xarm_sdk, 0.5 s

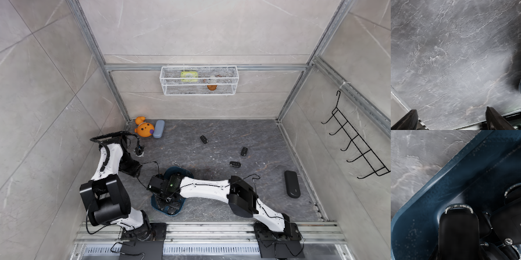R 126 226 54, 4 33 -94, 47 -84 -28, 33. L 244 394 126, -1 1 -100, -38 -92 0, 68. Camera -118 71 887, 65 0 -76, 0 -100 0
right.set_servo_cartesian([125.6, 226.4, 53.7, -163.7, -11.0, 26.0])
right.set_gripper_position(311)
left.set_servo_cartesian([243.5, 393.9, 126.0, 180.0, 0.9, -22.6])
left.set_gripper_position(633)

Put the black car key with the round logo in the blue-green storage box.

right.set_servo_cartesian([126.1, 227.7, 54.8, -163.5, -11.2, 25.9])
right.set_gripper_position(429)
left.set_servo_cartesian([243.6, 393.9, 126.0, 179.9, 0.9, -22.6])
left.set_gripper_position(637)
